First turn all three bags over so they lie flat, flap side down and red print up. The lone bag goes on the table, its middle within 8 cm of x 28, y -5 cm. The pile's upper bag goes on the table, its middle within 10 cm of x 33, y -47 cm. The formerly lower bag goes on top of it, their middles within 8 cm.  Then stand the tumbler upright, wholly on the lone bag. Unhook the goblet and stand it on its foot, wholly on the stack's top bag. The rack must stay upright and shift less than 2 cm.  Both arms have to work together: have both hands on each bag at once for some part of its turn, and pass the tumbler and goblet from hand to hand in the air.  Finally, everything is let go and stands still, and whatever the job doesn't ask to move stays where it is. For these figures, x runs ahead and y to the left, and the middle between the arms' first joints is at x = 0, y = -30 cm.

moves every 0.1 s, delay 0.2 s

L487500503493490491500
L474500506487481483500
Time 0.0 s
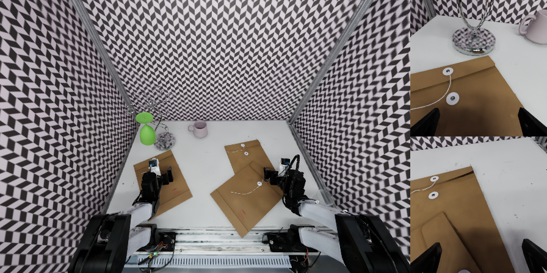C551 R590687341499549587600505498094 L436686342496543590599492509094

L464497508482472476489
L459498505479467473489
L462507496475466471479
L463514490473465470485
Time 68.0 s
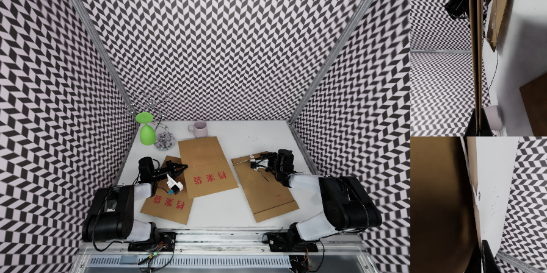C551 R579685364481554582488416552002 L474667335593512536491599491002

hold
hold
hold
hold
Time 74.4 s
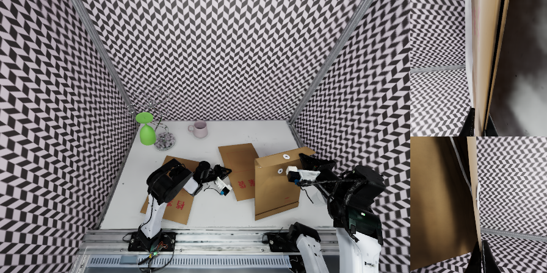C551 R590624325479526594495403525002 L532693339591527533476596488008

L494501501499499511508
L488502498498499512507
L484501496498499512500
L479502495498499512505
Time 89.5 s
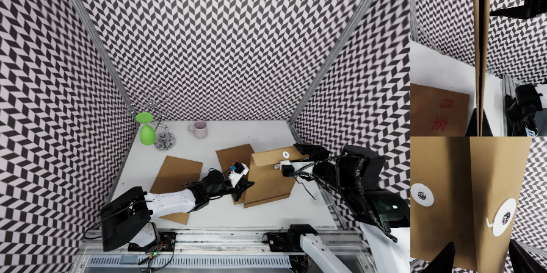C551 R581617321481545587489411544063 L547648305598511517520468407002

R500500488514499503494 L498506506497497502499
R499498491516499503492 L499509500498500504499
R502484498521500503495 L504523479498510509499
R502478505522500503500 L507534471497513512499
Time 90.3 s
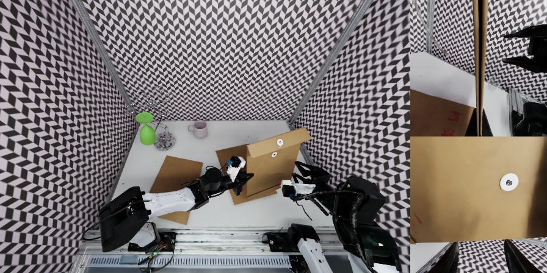C551 R581630313478538590493408538053 L546643311596505527527467410002

R503478522517504500500 L501518493498505506499
R503474524517504500500 L501511497498502504499
R504471526517505501500 L500507499
R505469523517505501500 L500504501
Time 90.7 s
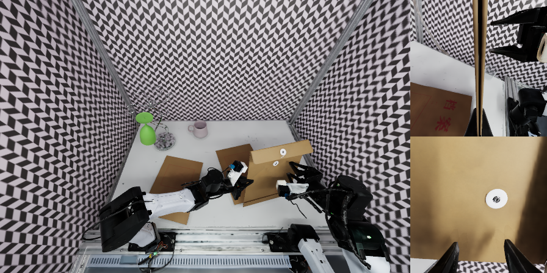C551 R579634316475538589491408537053 L546648308597512520523467409002

R505469520516505502500 L500502501
R506469516515505502500
R506468514515505502500
R505469513514504502500
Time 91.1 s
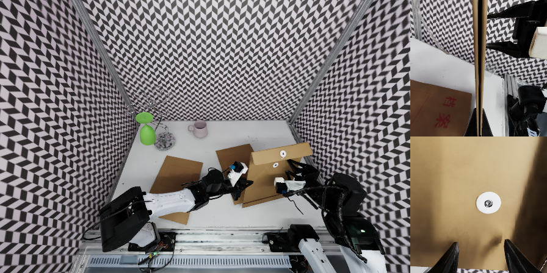C551 R579634318476536590491407535053 L546650307597514520524466409002

R505470513514504501500
R504472511513503501500
R503474510512502501500
R501477507511501501500
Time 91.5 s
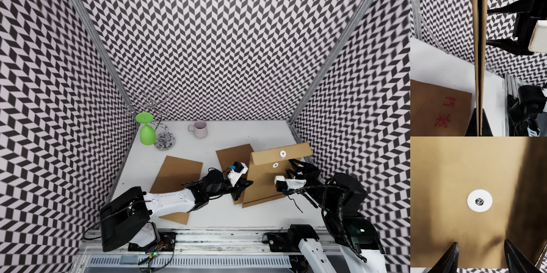C551 R580632320478533592493405532053 L546650307597514520524466409002

R501481506509501500500
R500485504507501500500
R500490502505500500500
R500493501503500500500
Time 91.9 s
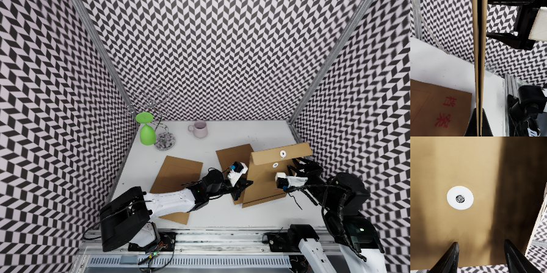C551 R580628321479526594494404526053 L546650308597514521525466409002

R500496501
hold
hold
hold
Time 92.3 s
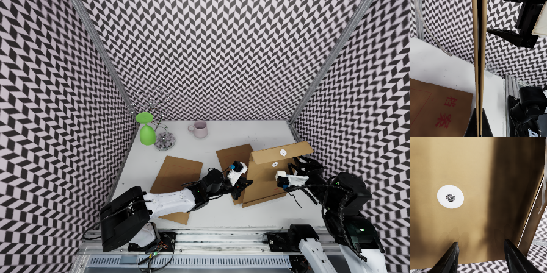C551 R580626322479524595494403523053 L546650308597514521525466409002

hold
R503497490
R505494480
R506489473
R502484470
R496481481499495499500
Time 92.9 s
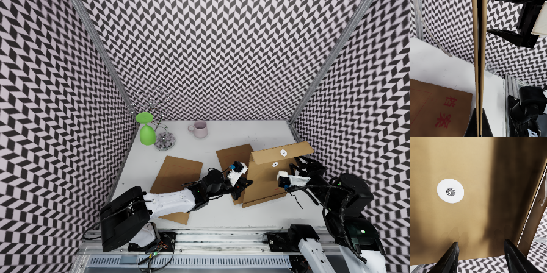C551 R584624318483523596496403523053 L546650308597514521525466409002

R490482492498494499500
R488489503497494499500
R489498510496495499500
R494505514497498499500
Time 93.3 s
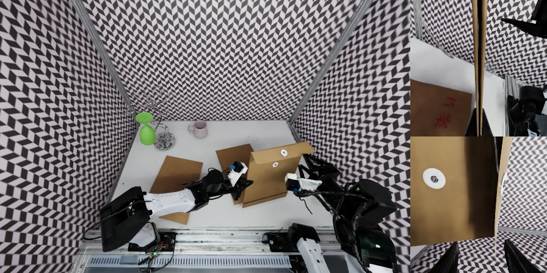C551 R582617316480522596495402521053 L546649308597513521524466409002

R497504515
R499505512
R499511509
R500514507
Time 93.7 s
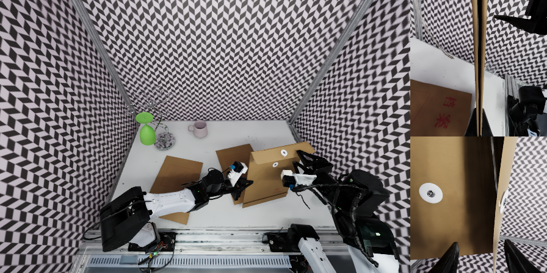C551 R580619320477525594493403524053 L546649308597513521524466409002

R499513506
R499511506
R499509507
R498507508
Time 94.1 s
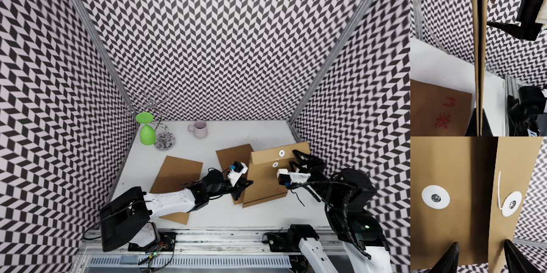C551 R580624323478525594493403524053 L546649308597513521524466409002

R497507510
R498506508
R499506506
R499506503 L501499497
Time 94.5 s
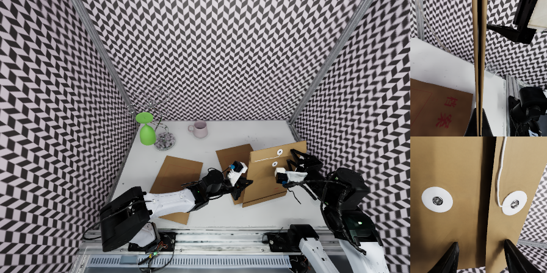C551 R579625325478523595493403522053 L546650308596514523526466410002

R500506502 L501499497
R500506501 L501499497
R500506501 L501499497
R500506501 L501499497
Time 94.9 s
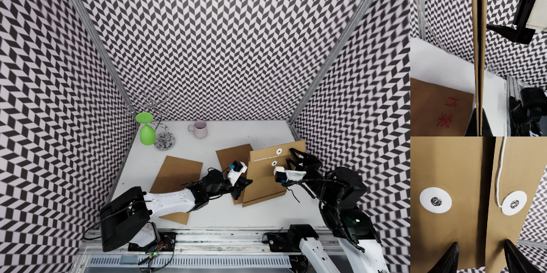C551 R579625326478523595493403522053 L546650309596514523526465410002

R500505501 L502499497
R500504500 L502498497
R500503500 L501498497
R499502500 L501497497
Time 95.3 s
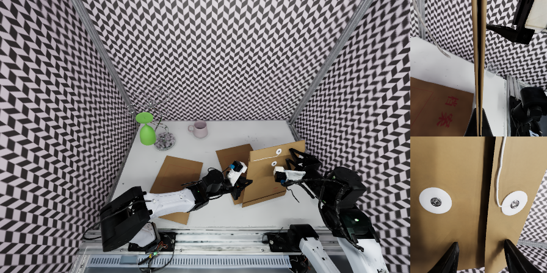C551 R579626326479524595493403523053 L546650309596514523526465410002

L501497498
L501497498
L501497498
L501497498
